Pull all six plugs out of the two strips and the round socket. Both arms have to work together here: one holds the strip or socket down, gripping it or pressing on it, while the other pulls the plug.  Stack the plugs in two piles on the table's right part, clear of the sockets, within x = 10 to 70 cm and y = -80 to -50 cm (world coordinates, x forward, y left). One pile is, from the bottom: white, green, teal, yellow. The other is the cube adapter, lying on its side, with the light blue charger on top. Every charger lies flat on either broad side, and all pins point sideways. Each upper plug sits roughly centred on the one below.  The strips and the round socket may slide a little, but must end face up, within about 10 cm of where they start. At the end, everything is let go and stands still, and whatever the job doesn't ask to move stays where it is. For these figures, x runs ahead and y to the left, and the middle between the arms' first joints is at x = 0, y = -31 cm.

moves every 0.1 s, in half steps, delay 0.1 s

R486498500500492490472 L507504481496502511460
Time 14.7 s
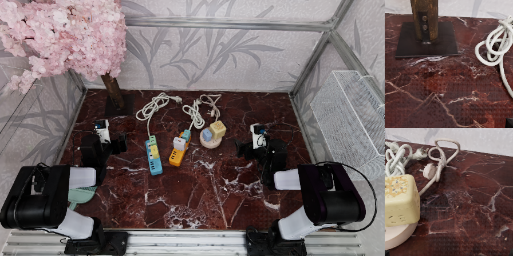C555 R560689371467535588594503534093 L422690373501540592600493501093

R474494501499482482472 L512510461492506522460
R458488503499472472485 L515516436486508535460
R448474507502466465500 L518514426486510545460
R444468508503460461500 L517518420483510552460
R443476502501458459500 L512526417479510554475
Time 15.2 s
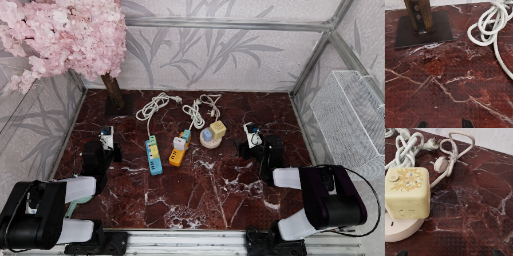C555 R554689371462541583589493545065 L426691364500544590600508496016

R445486497499458458500 L508534417477508557493
R444490493497458458500 L506538416477508557500
R444488493497458458500 L510540417477508557500
R444484493499458460500 L513538421480506558500
R446482493499458460500 L520534429482506558500
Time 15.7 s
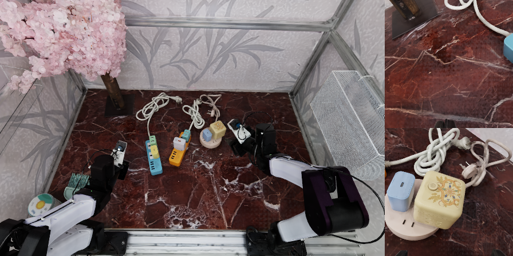C555 R544686372454552572571473565065 L432694349495550586591537484000

R450484492499458458500 L523534433484504560500
R452488492497458458500 L529528442488500561500
R454496492494460456500 L532520450494498560500
R456506489492460455500 L536510463502494559500
R457512487492462455500 L541494477511492553500
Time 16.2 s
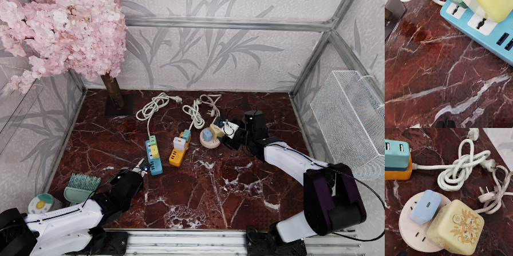C555 R533681373450562561544458579065 L445701337489555583569564466000

R459510487492462455500 L548484486518492548500
R461506486494462454500 L551478489522492543500
R461506486494462454500 L554478493521492541500
R461506484496460454500 L552480495519494541500
R462508482494460454500 L553478501517492538500
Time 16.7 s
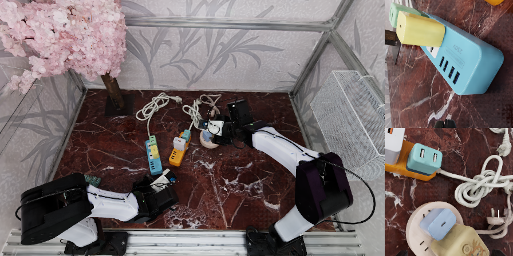C555 R523680372454575548513452587065 L462703333478546586546583467000

R464510480494462454500 L552476505515492538500
R464510478496462454500 L551472511512492534500
R465510476496462452500 L551472513508492535500
R467510475496462452500 L546470518504492536500
R470510477496462452500 L545470523502492534500
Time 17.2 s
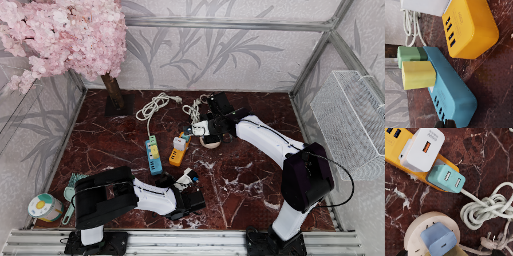C555 R514679370463584540483452586065 L477701335471539587536589472000

R471512475496462452500 L539468528498490533500
R473514474496460452500 L538466532496490533500
R473514472496460452500 L535464539491490532500
R475514472498460452500 L528464546487488531500
R477514472498462452500 L507482552485490529500
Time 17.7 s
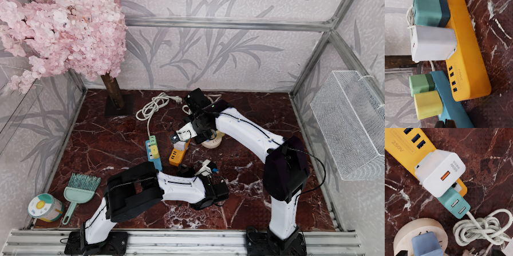C555 R503679368477591533449460576065 L494696343463538585529591472000

R476516470498460452500 L491504554482492527500
R478516469498460452500 L475516533484496527500
R481518471499460449500 L478516514488498522500
R482520469499460449500 L488510500491502518500
R485520470501460449500 L493504497494502513500
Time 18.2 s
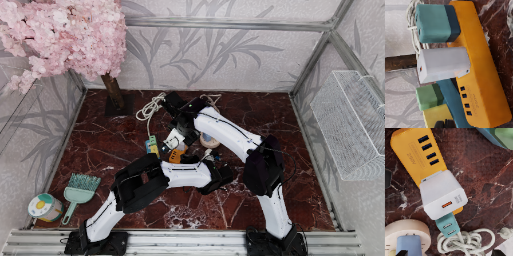C555 R494679365489594532426471560065 L495695351456540580526592469000

R487524470501460449500 L493502497494502513500
R493526473502464451500 L493502497496500511500
R502522477499472460500 L494502499496500511500
R514526485498480468500 L494502499497500509500
R519526493498486474500 L494500499
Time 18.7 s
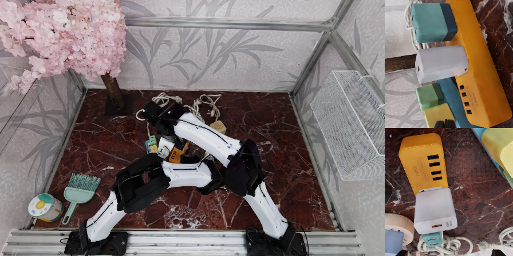C555 R486682361503594535409488539065 L494696351455540580522592467000

R518526499498490478500 L496498499
R516532497497490480500
R512536498497492480500
R510534496497492482500
R510534496497492482500
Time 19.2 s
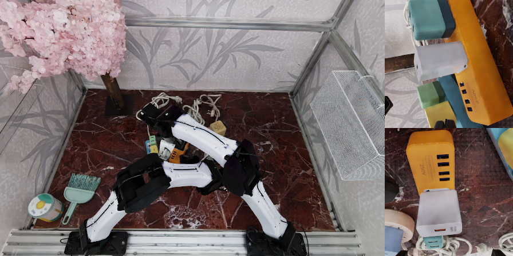C555 R487685362507593536407493535065 L494696351454540579520592466000

R507526495498492486500
R509520492498494488500
R509518492496496489500
R510516490496496489500
R510514490496496489500
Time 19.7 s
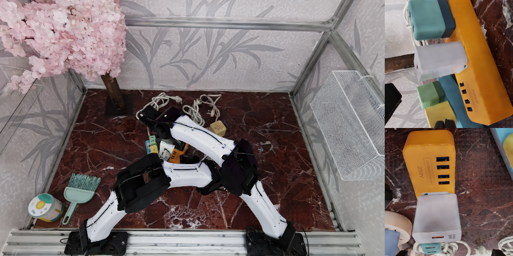C555 R487687362508593537406495534065 L494696351454540579520592466000

R510514490496496489500
R510514490496496489500
R511512492496498490500
R508506497497500494500
R504500499
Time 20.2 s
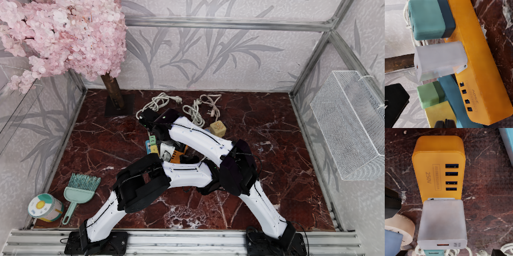C555 R488689361512593535405500532065 L494696351454540579520592466000

R500496502
R498494502
R498494502
hold
hold
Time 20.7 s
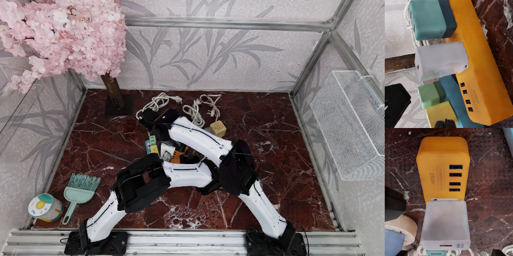C555 R488689361512593535405501532065 L494695351454539579520592466000

R509512515500498502500 L496508513
R519528527 L494516525500498500500
R516526524 L496514523
R515528526 L491518530500498502500
R504520526503498506500 L491524530
R501528520503498506500 L491528530498498502500
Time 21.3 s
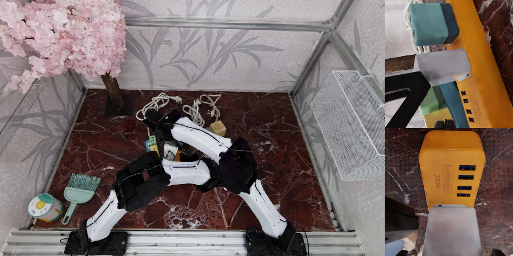C555 R491694364513593535405502531065 L493697354454539580522592467000

R502520514 L494524521
R502520514 L495522517
R502516514 L496520513
R502518512 L496520511
R504520510 L494522511
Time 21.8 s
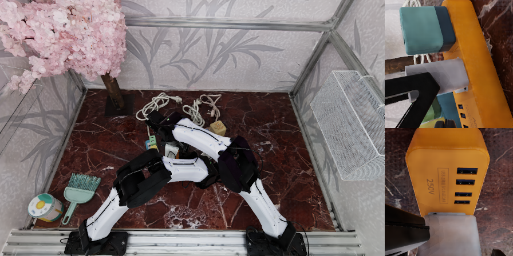C555 R491698366512593536405501530065 L492700358453539579523592468000

R504524510 L494522513
R506526509 L492522514
R506528509 L494520511
R507524505 L493516507
R507522503 L497512505
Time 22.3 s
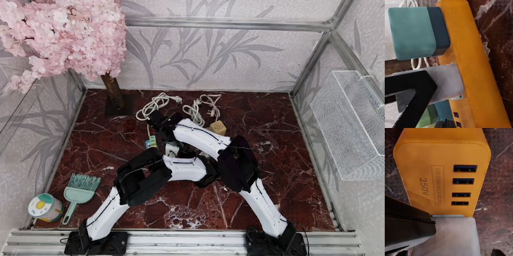C555 R491699368511592537405499530065 L491702359453539579523592468000

R506520499 L496512503
R504518499 L496510503
R506518499 L496510503
R506516499 L496510503
R506514499 L496506503
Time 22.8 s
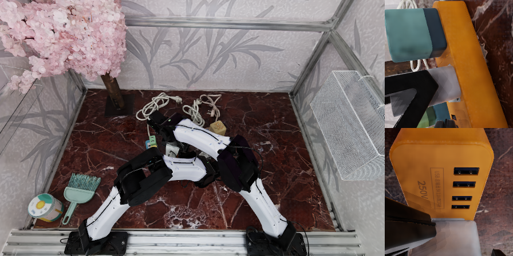C555 R491701368511592537405500530065 L491703360453539579522592467000

R502508500
R498504500
hold
hold
hold
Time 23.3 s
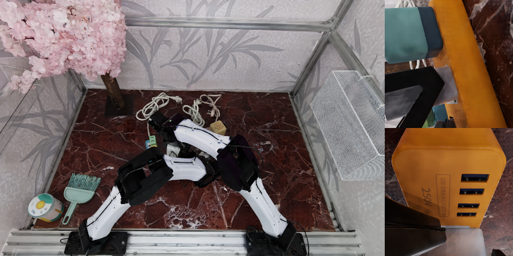C555 R492702368511593536405500531065 L491703360453539579521592467000

hold
hold
R500498500500500500472 L499518496496500499500
R500498500500500500472 L499538492492500499500
R500498500500498500485 L495556483482500499500
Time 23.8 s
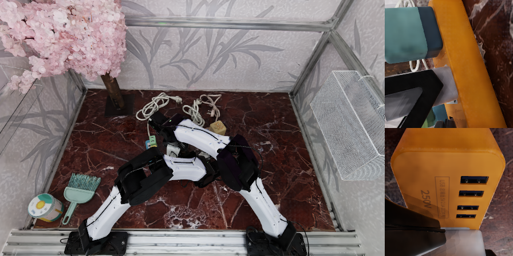C555 R492702368511593536405500530051 L491704360453539579521592467000

R500498500500500500488 L494572475475498498500
R497468509506500501488 L493576471469498495500
R496440515513502504488 L490596463461498495500
R496440515513502504490 L490596463461498495500
R494414523519502507490 L490594463461498495500
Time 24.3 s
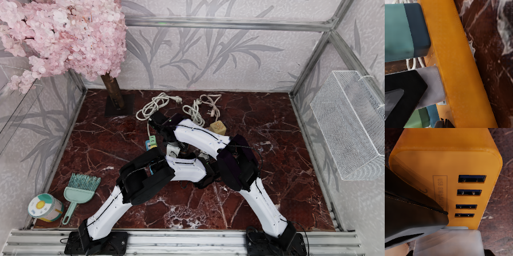C555 R492702368511593535405500530050 L490706360452539579520592466000

R493386532526504510490 L492594463461498495500
R493388532526504510490 L492594463461498495500
R495400527526504510490 L492594463461498495500
R496420525524502508490 L490594463461498495500
R499430518519502507490 L492594463461498495500
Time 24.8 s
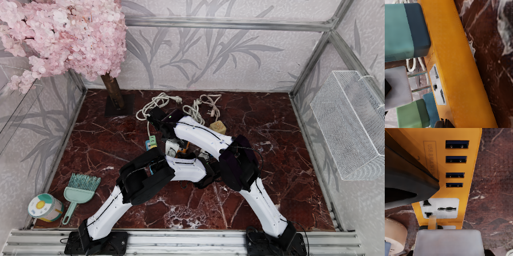C555 R491696370511592538405498530050 L490706360452539579520592466000

R498436514517502507490 L490594463461498495500
R498436514516502507490 L490594463461498495500
R498442513514502508490 L490594463461498495500
R497458509509502507490 L490594463461498495500
R497478505507500503490 L489594461461498495500
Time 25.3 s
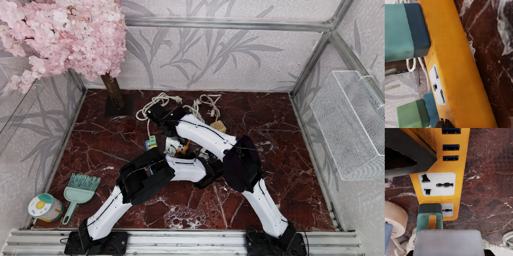C555 R491689371509589544405495531050 L490706360452539579520592466000

R498498502 L490594463461498495500
R498506502 L492594463461498495500
R500508500 L490594463461498495500
R500508498 L490594463461498495500
R500508498 L493570471469498495500
R500508498 L496552476475498496500
R502508500 L497538482481500497500
R502508498 L497536482481500497500
R502508498 L500526486485500496500
R500508498 L500516490489500498500
R502508498 L501510492491500497500
